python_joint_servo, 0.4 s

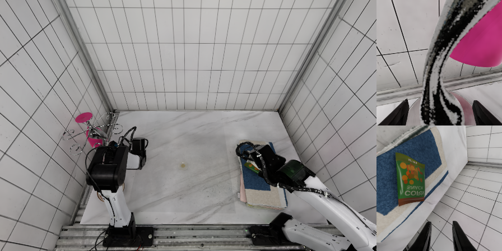R joints 34 56 53 -61 44 -37, 236 -284 218, 65 -38 -65, 57 -32 76, 27. L joints -2 109 42 23 -75 -44, 345 455 88, 22 96 -20, 97 -22 0, 78. Camera -126 63 879, 65 -1 -76, -1 -100 0
right.servo_j([0.594, 0.971, 0.931, -1.066, 0.764, -0.644])
right.gripper.move(0.027)
left.servo_j([-0.030, 1.907, 0.726, 0.400, -1.302, -0.761])
left.gripper.move(0.078)

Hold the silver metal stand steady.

right.servo_j([0.594, 0.971, 0.931, -1.066, 0.765, -0.644])
right.gripper.move(0.028)
left.servo_j([-0.017, 1.936, 0.750, 0.414, -1.292, -0.740])
left.gripper.move(0.071)
